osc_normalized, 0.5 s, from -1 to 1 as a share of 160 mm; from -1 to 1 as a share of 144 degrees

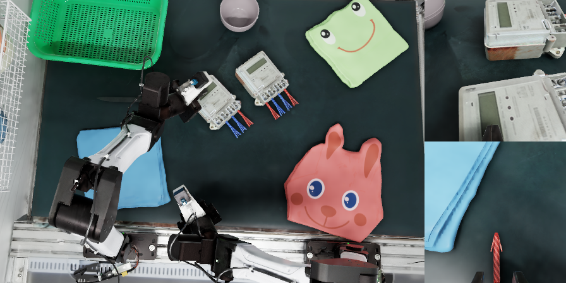R 130 118 43, 59 37 -72, 54 -84 1, 26. L 429 98 64, 48 -67 -57, -82 -58 -2, 0. Camera 175 59 940, 13 1 -99, 4 -100 0

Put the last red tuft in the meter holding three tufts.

[0.001, 0.018, -0.174, 0.000, 0.000, 0.003, 0.44, 0.000, 0.000, 0.001, -0.002, 0.000, 0.000, 1.00]
